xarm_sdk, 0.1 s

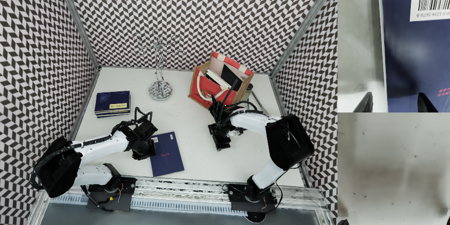R 234 -165 22, -1 5 -100, -96 -28 0, 84. L 141 151 28, 7 -26 -96, 26 -93 27, 38. Camera -170 45 867, 55 3 -83, 6 -100 0
right.set_servo_cartesian([234.0, -165.1, 22.3, -179.8, 3.0, -73.9])
right.set_gripper_position(768)
left.set_servo_cartesian([141.0, 151.3, 27.5, 164.1, 0.2, 15.8])
left.set_gripper_position(349)

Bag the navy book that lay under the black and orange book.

right.set_servo_cartesian([233.9, -165.1, 22.3, -179.8, 3.0, -73.9])
right.set_gripper_position(775)
left.set_servo_cartesian([145.2, 142.4, 26.5, 163.2, -0.1, 15.9])
left.set_gripper_position(340)
